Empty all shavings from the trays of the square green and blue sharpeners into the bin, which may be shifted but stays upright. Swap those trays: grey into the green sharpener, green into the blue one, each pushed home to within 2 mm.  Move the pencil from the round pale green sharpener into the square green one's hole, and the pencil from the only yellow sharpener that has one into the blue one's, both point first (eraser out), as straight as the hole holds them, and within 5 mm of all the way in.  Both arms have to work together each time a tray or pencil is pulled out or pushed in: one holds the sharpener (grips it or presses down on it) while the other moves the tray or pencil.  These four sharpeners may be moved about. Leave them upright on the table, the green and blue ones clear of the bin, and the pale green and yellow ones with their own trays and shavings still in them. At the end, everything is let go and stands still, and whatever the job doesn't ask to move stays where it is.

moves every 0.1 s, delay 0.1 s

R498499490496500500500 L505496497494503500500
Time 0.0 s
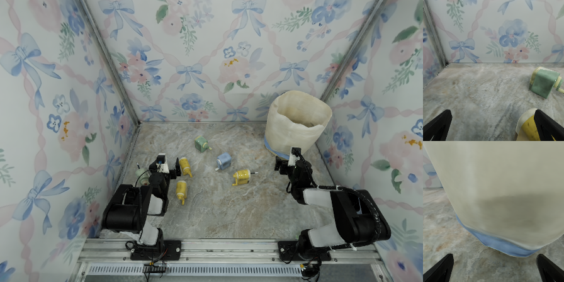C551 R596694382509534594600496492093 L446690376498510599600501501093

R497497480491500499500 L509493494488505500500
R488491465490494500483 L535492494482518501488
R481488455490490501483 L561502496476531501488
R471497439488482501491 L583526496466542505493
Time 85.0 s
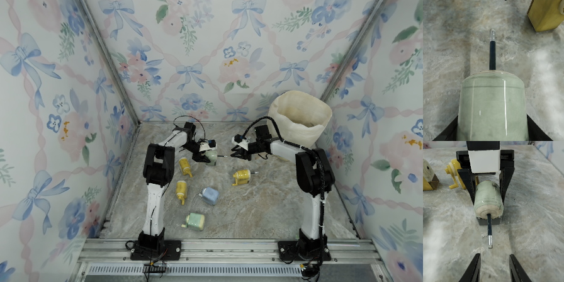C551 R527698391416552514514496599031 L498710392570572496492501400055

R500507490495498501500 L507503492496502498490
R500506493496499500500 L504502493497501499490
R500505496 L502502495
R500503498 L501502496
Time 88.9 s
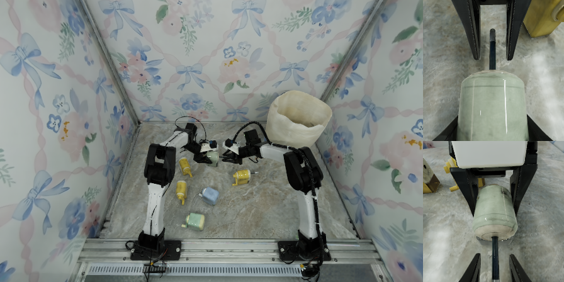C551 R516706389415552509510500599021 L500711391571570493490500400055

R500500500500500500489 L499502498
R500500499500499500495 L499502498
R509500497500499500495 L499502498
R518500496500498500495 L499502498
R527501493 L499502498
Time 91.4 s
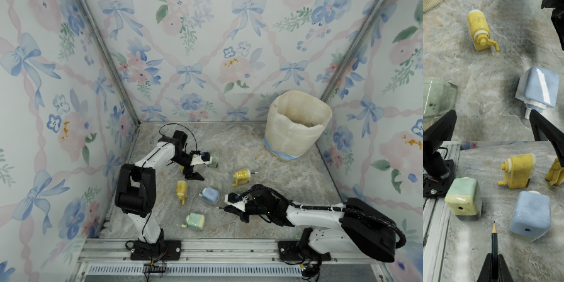C551 R514702316416553514516499599005 L491691356571570492487502401082

R497504467501505504495 L473485433507505497500
R498496488501505505495 L474487432506505497500
R501493500502506505495 L474489430505506497500
R502493505502505504495 L476490436506505497500
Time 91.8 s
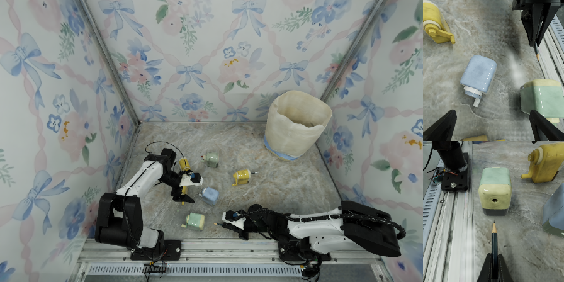C551 R513705303416553513515500599005 L481691330570570486484496401082

R503494504502504503495 L478492440506505497500
R503495503502502503495 L483495458506504498500
R503495502502502503495 L487498475506503499500
R502495501502501503495 L492498493507502499500
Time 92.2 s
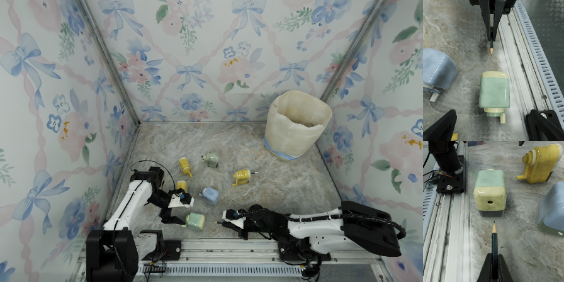C551 R513705304416552516518500598005 L475691310571568481482492402082

R501495501 L495498502509502500500
R499496500 L496496507510502500500
L497496508510501500500
L497496509510501500500
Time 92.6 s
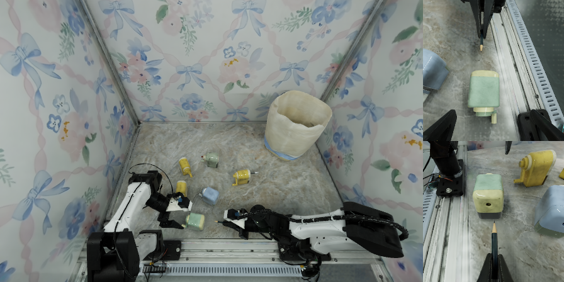C551 R513704305415550517519499598005 L474691307571567479480490402082

L497496509510500501500
L497497509509500501500
L498497508508500501500
L499498508505500500500
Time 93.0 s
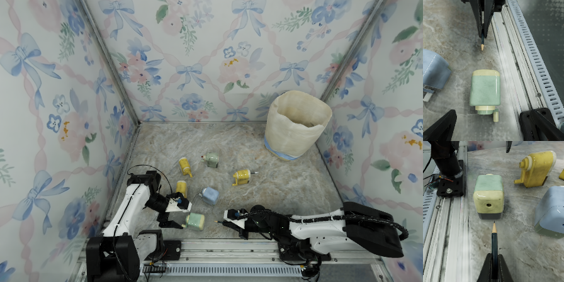C551 R513704305415549517519499598005 L473691307571568482480495402082

L499498507504500500500
L500499505
L500499503
hold
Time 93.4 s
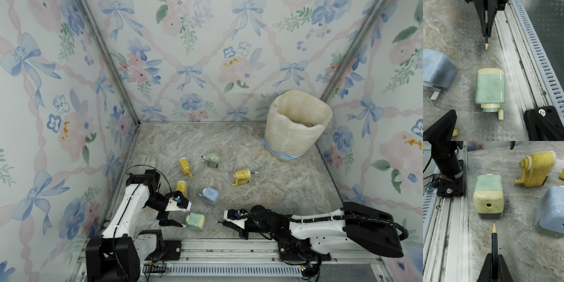C551 R513704305415549517519499598005 L473690309571569485480499402082

hold
hold
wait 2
L506510507504499500500
L512520514509497500500
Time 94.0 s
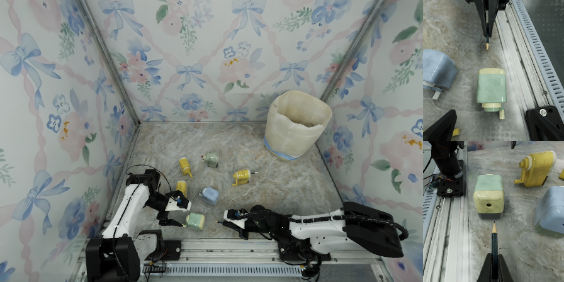C551 R513704305415549517519499598005 L473690310570570486480500402082

L519533511507497499500
L522539507503497498500
L520538502498497498500
L518533498496497498500
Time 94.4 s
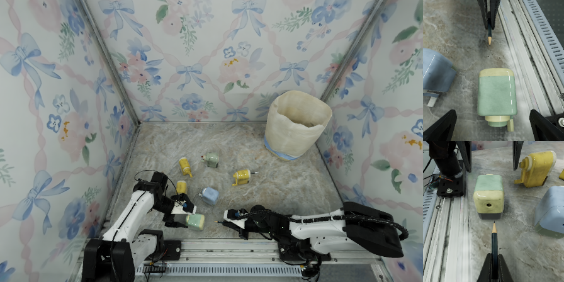C551 R513704305415549517519499598005 L478700310569571488479504402082

R493503499500501501495 L512521497496497498500
R485504499500502502495 L507511495495498498500
R483507499500502501495 L504504498497498498500
R483503502500502501495 L504503496497499498500
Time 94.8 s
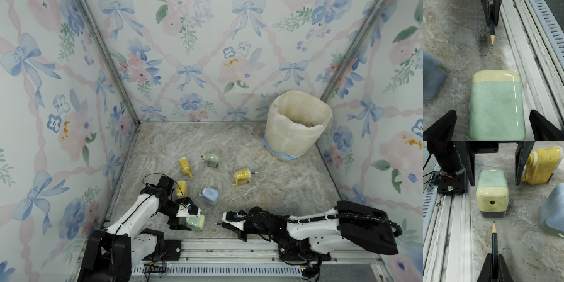C551 R512707303416552516518499598005 L480706309569571487480501402082

R481493505501502504495 L504503496497499498495
R480489506501502505495 L504503495497500498495
R484489505501502504495 L503503494497500498491
R489490505500502504495 L503503494497500498494
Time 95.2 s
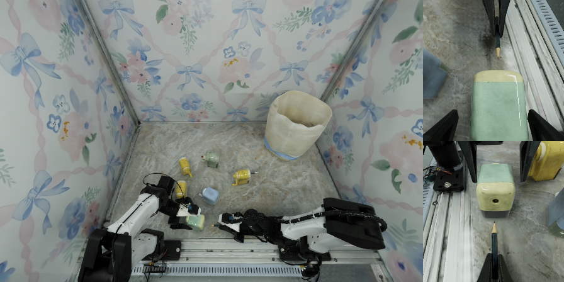C551 R509709303417553516518499598005 L480707310569571487481501402076

R491491505500502503495 L503502494498500498491
R492492505500502503495 L503502495498500498493
R492492504501501503495 L503501497499500498470
R493492504501501503495 L502501499500500499473
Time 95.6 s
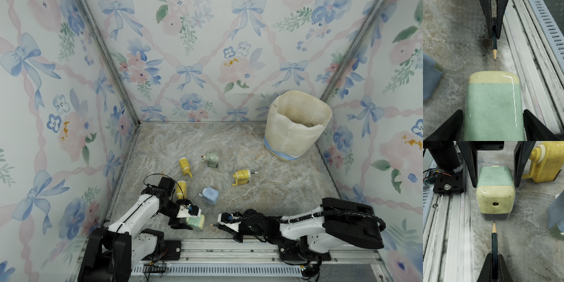C551 R508709303416552517519499598005 L481708308570570485481499402060

R494493504 L501501500500500499486
R496496503 L501500500500500500487
R498498502 L500500500500500500487
hold
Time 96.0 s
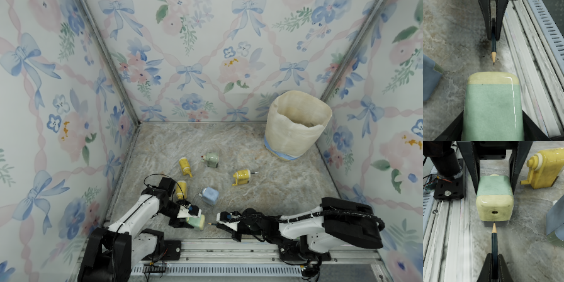C551 R506707303415550517519499598005 L481708308570570485481499402054

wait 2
R499500501
R498500501
R496500501
R495500501
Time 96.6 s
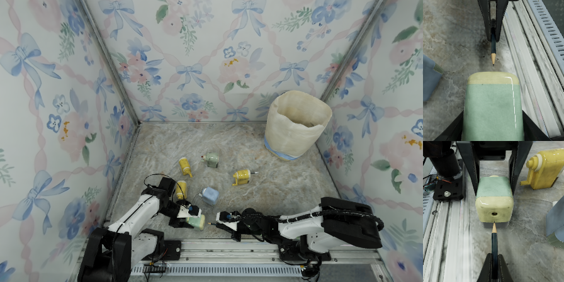C551 R506707304415550517519499598005 L481708308570569485481499402054

R495500501
R495500501
R495501501
R494501501
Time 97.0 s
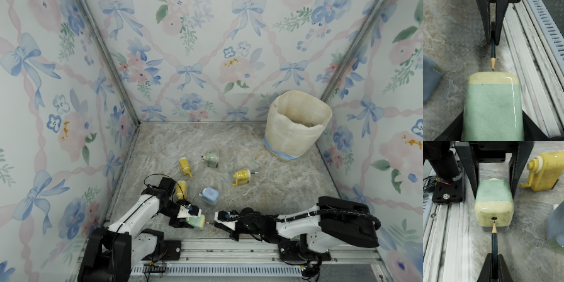C551 R504707304415550517519499598005 L481708308570569485481499402054

R495501501
R495501501
R497501501
hold
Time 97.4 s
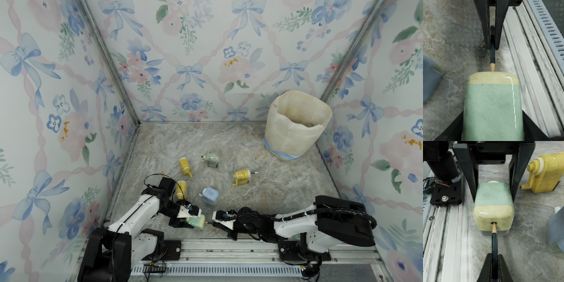C551 R502707305415550517519499598005 L481708308570569485481499402054

hold
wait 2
R496500500
R493500501
R490500502
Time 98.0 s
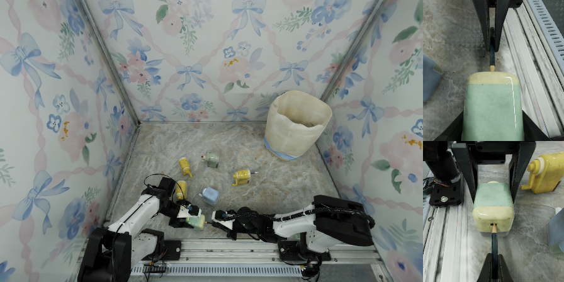C551 R501707305415550517519499598005 L481708308570569485481499402054

R489500502
R491500502
R493500501
R496500501
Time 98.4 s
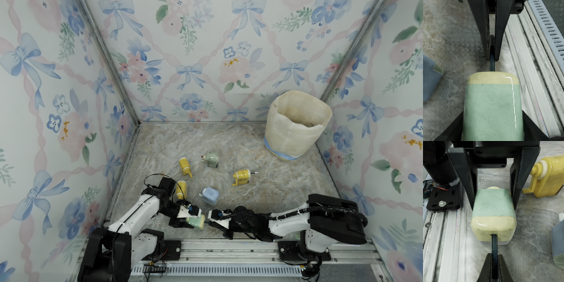C551 R498707306415550517519499598005 L481708308570569485481499402054

hold
hold
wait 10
R498499500500500500525
R498499500500500500525
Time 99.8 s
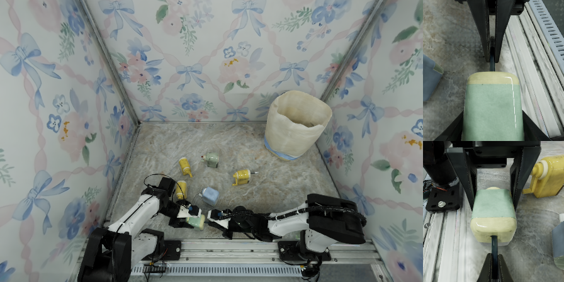C551 R498707306415550517520499598012 L481708308570569485481499402054

R499499500500500500518 L500500500500500500528
R503502498 L500500500500500500528
R518502494499499496500 L501492502507500497519
R532501492498499493500 L502483505514501494500
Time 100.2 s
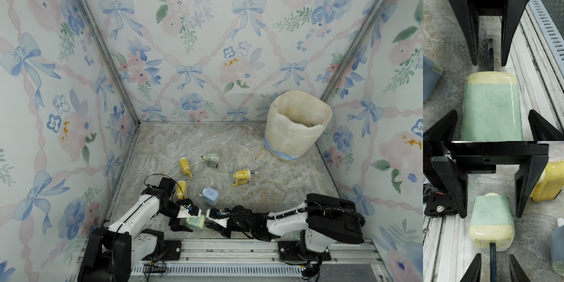C551 R496706306415549518520499598029 L481707308570569485481499402080

R546495495498502493500 L502475507521501492500
R553490501498505494500 L502471508524500491500
R561495519498514493500 L502470508525499492500
R568503537497523492500 L502470508526499493500
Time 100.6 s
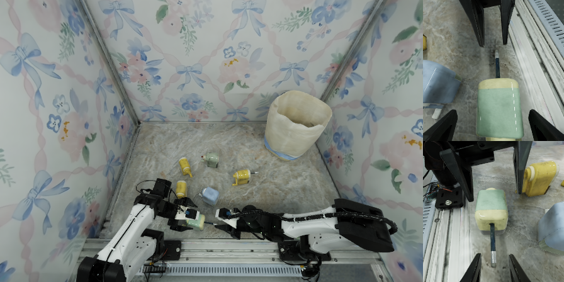C551 R507700306415549520523499597029 L482700310575566500480522405080

R570508546497527492500 L503471512526497495500
R568509546496528492500 L503471517525495497500
R553507536497522494500 L510477526516494497493
R539506526497516496500 L516482534508492498493
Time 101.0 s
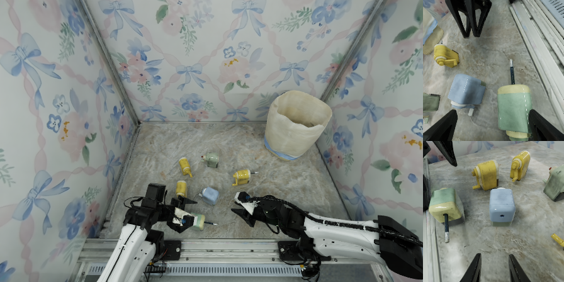C551 R526694322424549544549498587029 L483691311579558517483548414079

R524511511497508496500 L525487544499491499500
R515513502497504496500 L532488552495489499500
R509512497498501497500 L540488560491487499500
R507510496498500497500 L546485566490485499500
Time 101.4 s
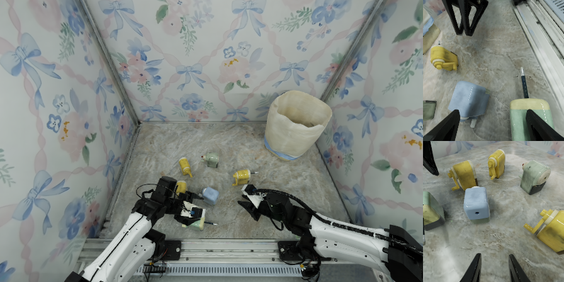C551 R532694327430550551558498581029 L491692317578562511482539409074

R507509497 L552484571489484500500
R507508497 L556483574488484500500
R505507497 L558483574487483501500
R504505498 L559484573486483502500
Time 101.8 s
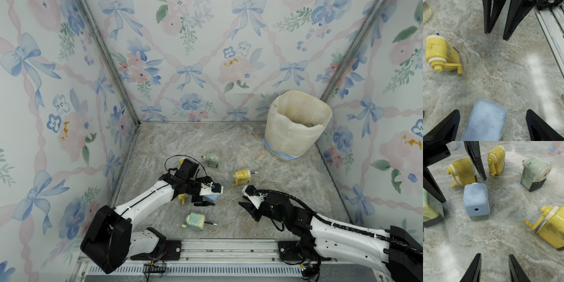C551 R533695326431551551558498581029 L506693334573568503489516402074

R502503499 L556487569487484502500
L553489563487486503500
L541491551492488502500
L532492541496490501500
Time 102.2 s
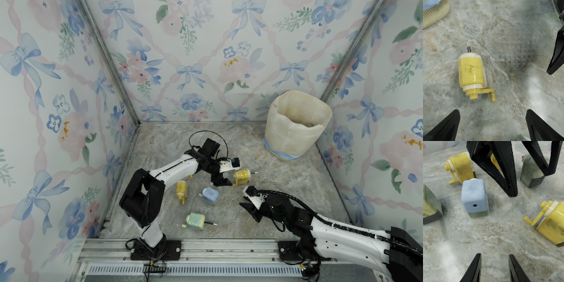C551 R534696326432553551559498581029 L524691354571570500499501400074

L517494524499493501500
L510495516501494501500
L505496511502496501500
L505496511503496500500
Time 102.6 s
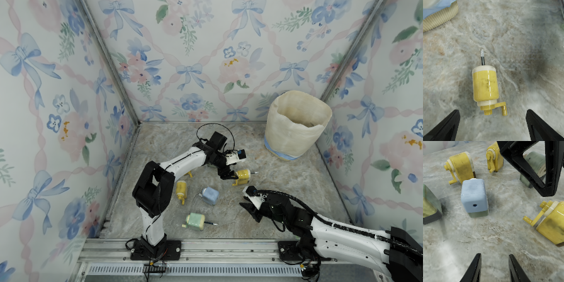C551 R534697326432553551559498581029 L529690359570571499503496400074

L506495512504496500500
L506495513504496499500
L506495512504497499500
L505497509503498499500
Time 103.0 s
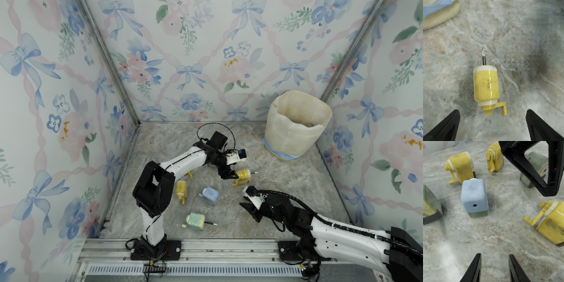C551 R534696326432553551559498581029 L530690360570572501505496400074

L503498506
L502499503
hold
hold
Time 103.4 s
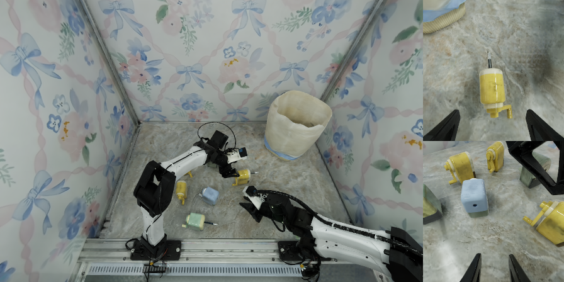C551 R534696326432553551559498581029 L531689362570571503507498400074

hold
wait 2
L507506504502496498500
L514512509504492497500
L518525506503491497500
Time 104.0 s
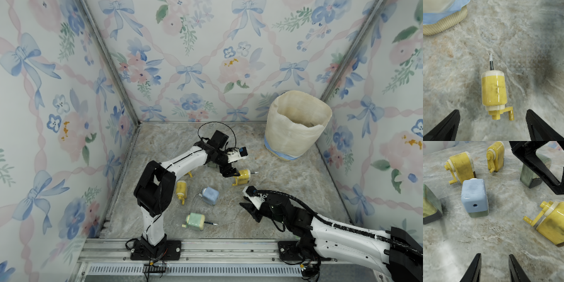C551 R534696326432553550559498581029 L532689363571570506508500400074

L517538502501491499500
L513543501499493500500
L511543501499495501500
L507536501499497501500
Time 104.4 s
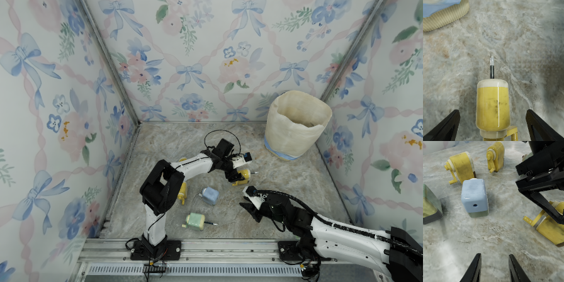C551 R534696326432553550559498581029 L538699362571570510514500401074

L504531500499498502500
L501521499
L498513498
L497507498
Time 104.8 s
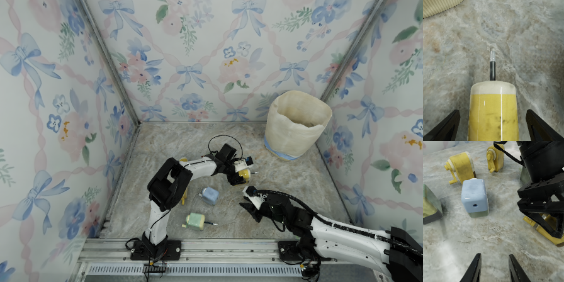C551 R534696326432553550559498581029 L540707363570571510515499401074

L496506497
L495507497
L495507496
L496506497
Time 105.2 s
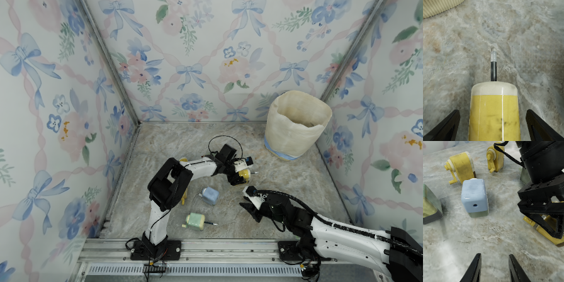C551 R534696326432553550559498581029 L540708363570571511516499401074

L497503498
hold
hold
hold
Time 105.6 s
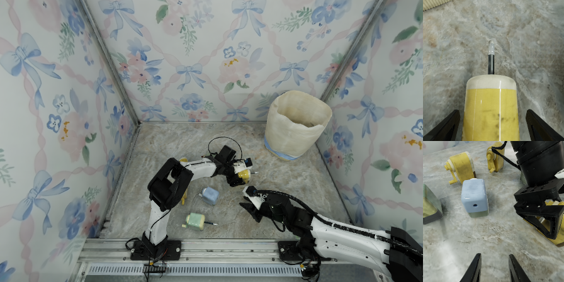C551 R534696326432553550559498581029 L539710362569572510516499401074

L500498501
L500498501
L500498500
L500498501
L500498501
L500498500
L500498500
L500498500500500499460
L500498500500500499460
L500498501500500499478
